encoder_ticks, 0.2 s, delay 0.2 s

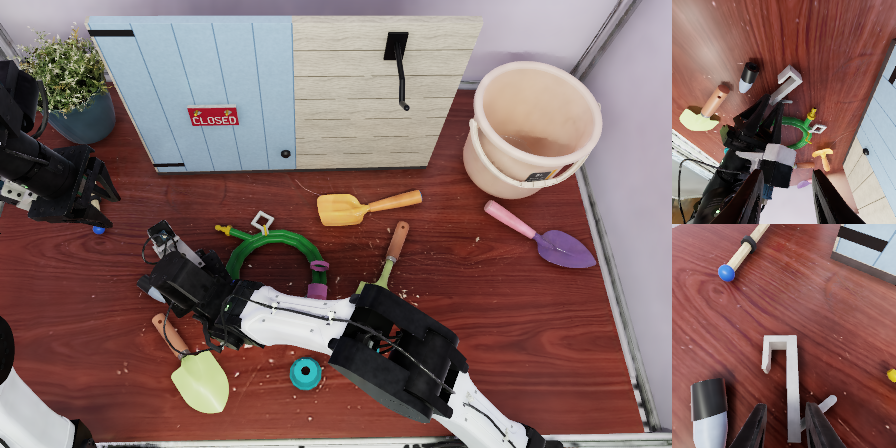R joints 64 134 91 2 19 17, 316 204 34, 60 47 -65, 61 -79 -1, 27. L joints 6 106 102 -88 23 -76, 343 279 194, 1 -39 -92, 99 -11 6, 37. Camera -7 -7 861, 44 -6 -90, -2 -100 5
2772,3568,3078,2073,2267,2240,27,2114,3253,3214,1052,2305,1185,37

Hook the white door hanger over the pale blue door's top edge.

2757,3602,3114,2089,2258,2225,26,2114,3253,3214,1052,2305,1185,38
